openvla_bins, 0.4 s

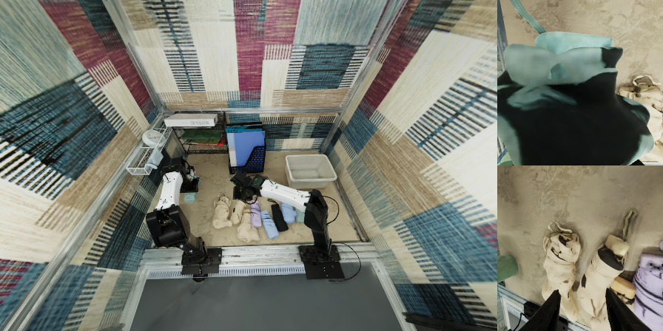R -58 175 822, -38 38 84, 93 17 34, 50. L -323 142 832, 0 47 88, 100 -3 1, 47. Camera 889, -1 -63 -78

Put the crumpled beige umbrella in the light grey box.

93 142 126 124 123 130 142 128 128 128 128 128 128 94
